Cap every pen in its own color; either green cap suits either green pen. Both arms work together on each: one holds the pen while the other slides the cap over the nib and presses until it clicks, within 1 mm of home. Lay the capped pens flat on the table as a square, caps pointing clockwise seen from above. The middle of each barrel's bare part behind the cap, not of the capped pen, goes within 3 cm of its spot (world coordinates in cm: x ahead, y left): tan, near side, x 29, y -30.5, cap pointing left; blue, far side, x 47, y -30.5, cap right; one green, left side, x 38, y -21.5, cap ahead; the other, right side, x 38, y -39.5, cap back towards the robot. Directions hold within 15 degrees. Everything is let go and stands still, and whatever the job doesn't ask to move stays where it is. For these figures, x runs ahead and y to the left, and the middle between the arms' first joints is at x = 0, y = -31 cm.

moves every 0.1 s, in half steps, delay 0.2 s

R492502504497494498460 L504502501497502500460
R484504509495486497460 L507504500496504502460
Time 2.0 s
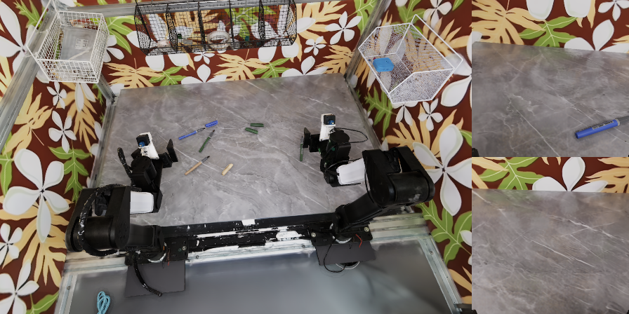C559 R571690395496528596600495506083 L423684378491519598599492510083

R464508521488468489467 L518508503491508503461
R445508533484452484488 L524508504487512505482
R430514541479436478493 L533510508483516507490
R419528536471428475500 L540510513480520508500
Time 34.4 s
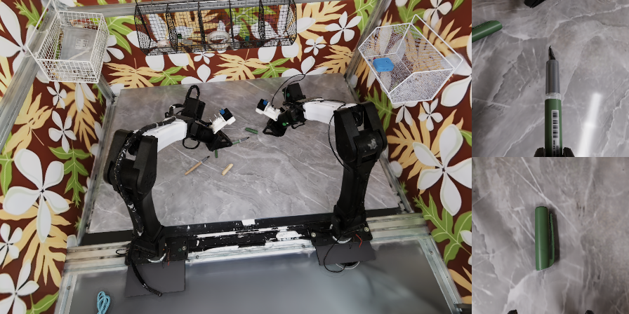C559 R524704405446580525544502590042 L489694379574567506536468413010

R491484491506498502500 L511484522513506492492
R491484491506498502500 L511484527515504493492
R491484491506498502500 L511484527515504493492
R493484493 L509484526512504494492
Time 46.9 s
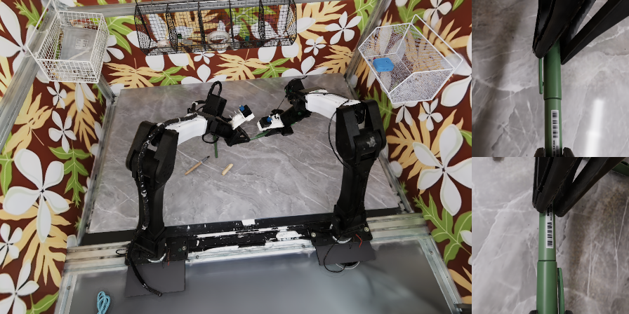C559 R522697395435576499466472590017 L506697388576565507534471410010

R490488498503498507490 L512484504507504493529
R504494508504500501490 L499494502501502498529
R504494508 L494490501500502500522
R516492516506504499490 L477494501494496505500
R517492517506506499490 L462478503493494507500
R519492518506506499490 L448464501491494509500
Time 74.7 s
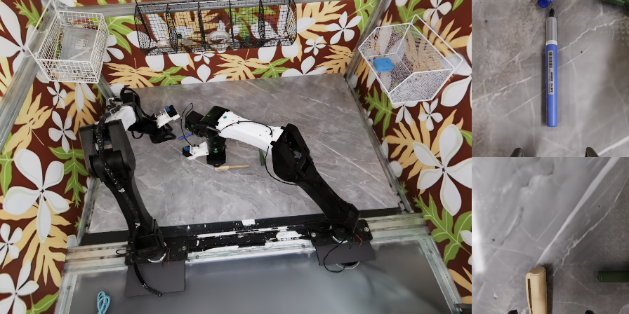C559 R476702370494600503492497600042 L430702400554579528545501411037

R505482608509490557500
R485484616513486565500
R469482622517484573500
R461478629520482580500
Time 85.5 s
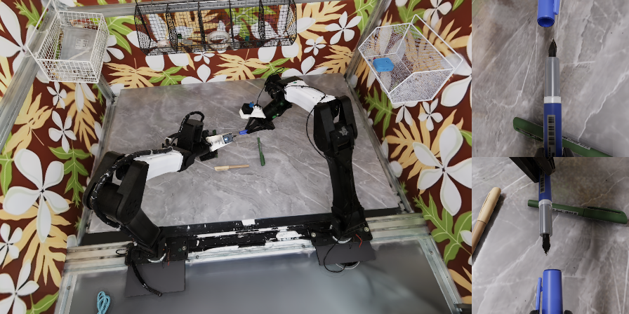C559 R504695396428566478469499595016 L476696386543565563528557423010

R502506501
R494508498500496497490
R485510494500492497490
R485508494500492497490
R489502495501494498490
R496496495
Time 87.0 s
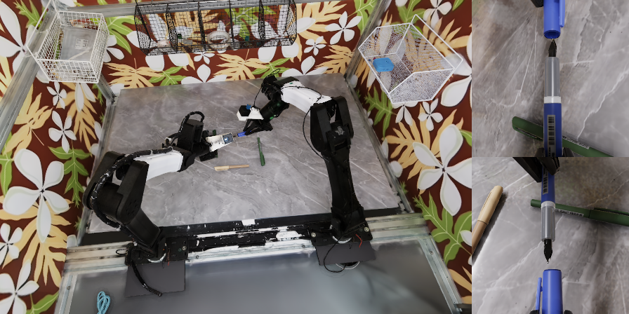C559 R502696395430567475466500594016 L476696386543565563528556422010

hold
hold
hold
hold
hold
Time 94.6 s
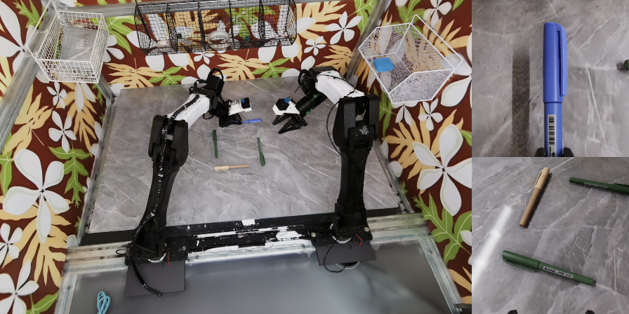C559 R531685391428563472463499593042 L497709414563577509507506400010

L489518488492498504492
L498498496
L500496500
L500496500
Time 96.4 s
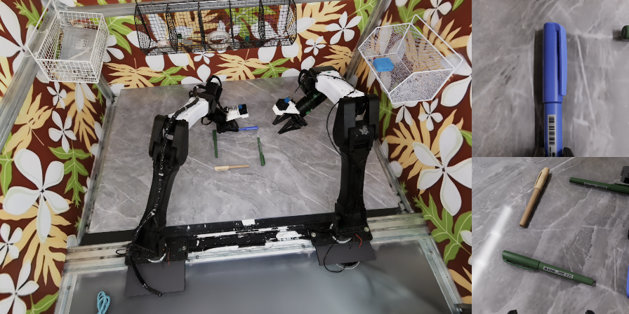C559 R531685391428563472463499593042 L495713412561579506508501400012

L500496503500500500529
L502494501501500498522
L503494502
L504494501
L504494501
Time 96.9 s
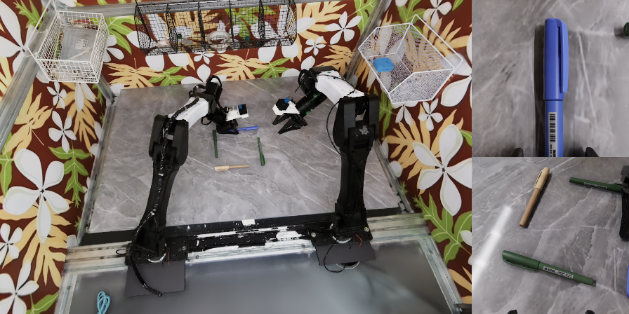C559 R531685391428563472463499593042 L495713412561579506509501400037

L504494501
L504496501
L502478501
L500462500
L494420501
L491376503
L451368500505502496500
L409380495505502496500
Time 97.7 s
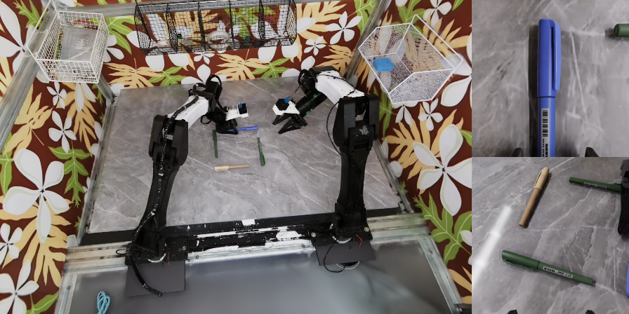C559 R531685391428563472463499593042 L494705412560580505509500400037

L385424486
L388460485
L425486482497508498500
L457498477495510497500
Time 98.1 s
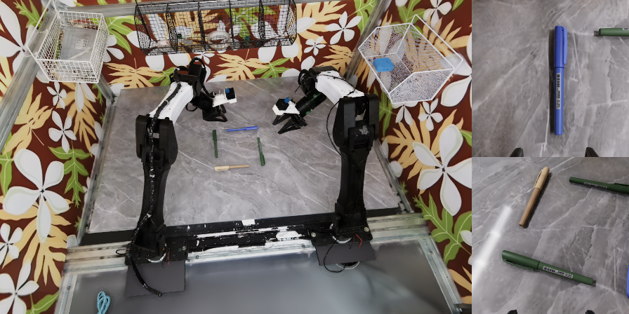C559 R531685391428563472463499593042 L475690413560580510513503401037

L490500479498510496500
L503498485498508496500
L505496489501506496500
L505494493501506496500
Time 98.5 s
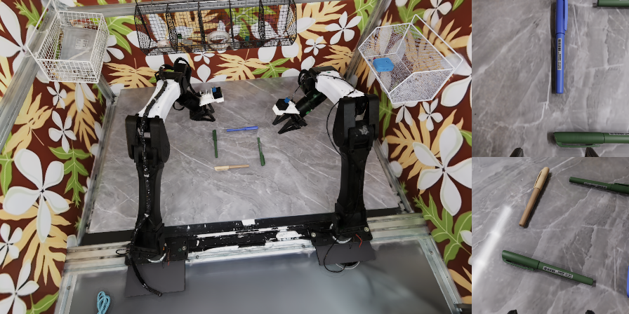C559 R531685391428563472463499593042 L471691412560580507511501401037

L505492496502506497500
L507492497501504496500
L506492499502504497500
L504494501
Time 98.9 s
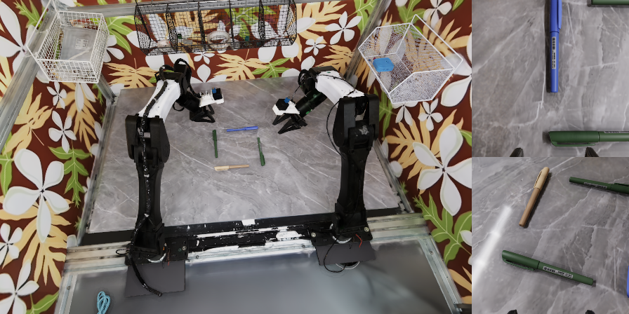C559 R531685391428563472463499593042 L471691411560580506509500400037

L503494502
L502496504
L500496503
L500496503
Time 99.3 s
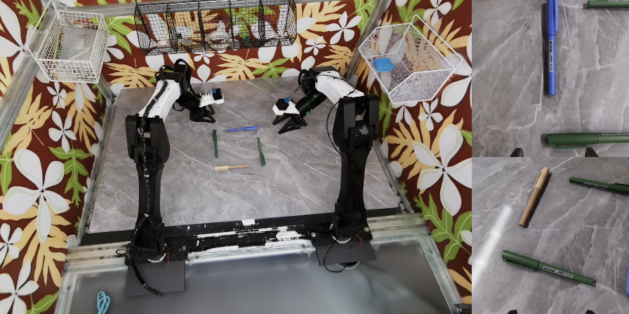C559 R531685391428563472463499593042 L472691411561579505508501400037

hold
hold
hold
hold
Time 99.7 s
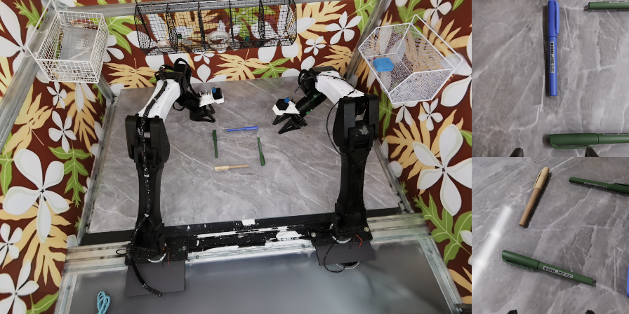C559 R531685391428563472463499593042 L472690411561579506508501400037

hold
hold
hold
hold
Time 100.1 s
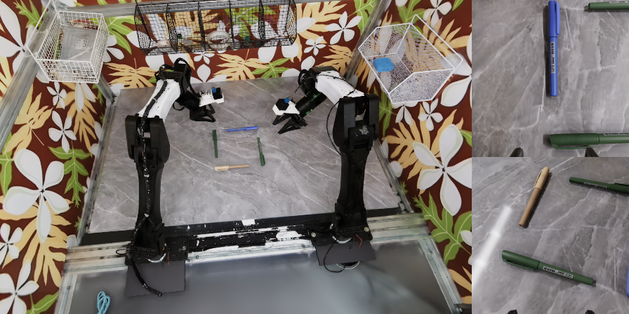C559 R531685391428563472463499593042 L472690411561579506508501400037

hold
hold
hold
hold
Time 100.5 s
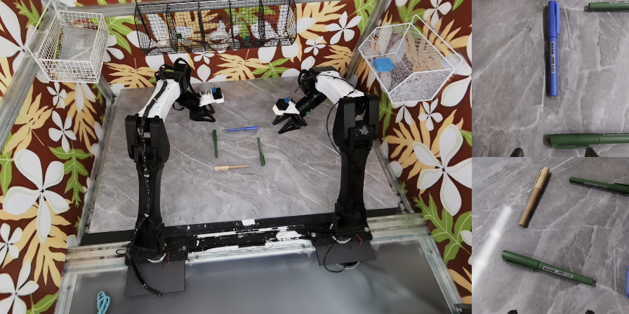C559 R531685391428563472463499593042 L472690411561579506508501400037

hold
hold
hold
hold
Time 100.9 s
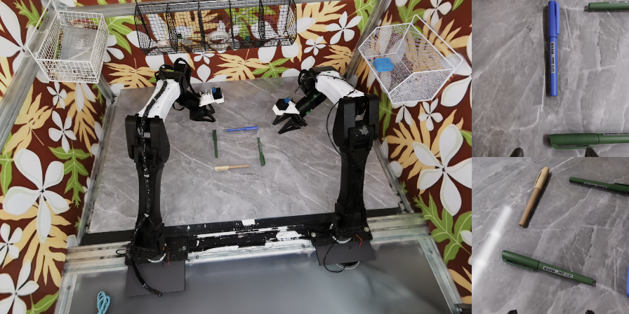C559 R531685391428563472463499593042 L472690411561579506508501400037

done
